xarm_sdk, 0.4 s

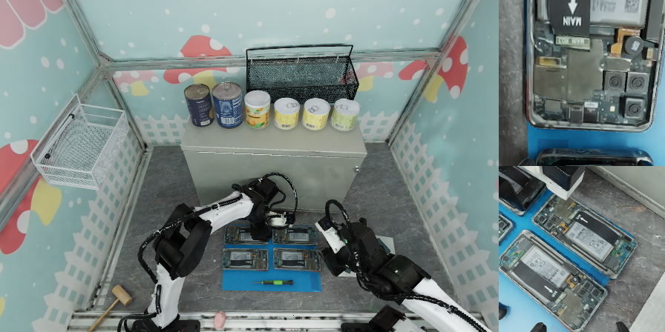R 206 -160 153, 54 37 -75, 57 -82 0, 41. L 313 6 30, 1 -25 -97, -100 0 -1, 57. Camera -91 35 908, 62 3 -78, 2 -100 -3
right.set_servo_cartesian([205.9, -160.1, 153.1, 179.8, -41.0, 34.9])
right.set_gripper_position(369)
left.set_servo_cartesian([313.0, 6.4, 30.2, -179.5, -14.6, -89.9])
left.set_gripper_position(520)

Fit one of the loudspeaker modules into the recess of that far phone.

right.set_servo_cartesian([206.0, -160.3, 152.9, 179.8, -41.0, 34.9])
right.set_gripper_position(366)
left.set_servo_cartesian([312.2, 13.3, 27.9, -179.8, -12.9, -89.6])
left.set_gripper_position(481)
